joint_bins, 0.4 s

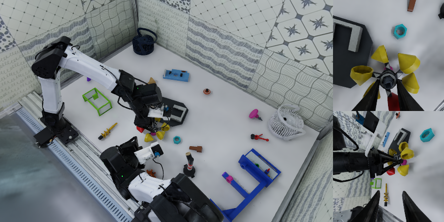R joints 87 63 12 15 49 93, 139 -57 106, 77 50 -39, -8 -54 -84, 43. L joints -53 106 71 -35 0 4, 256 -16 58, 18 -26 -95, -82 -57 0, 35. Camera -112 -423 856, 46 40 -79, 66 -75 0

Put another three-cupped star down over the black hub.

128 128 128 128 128 128 122 128 128 128 128 128 128 0
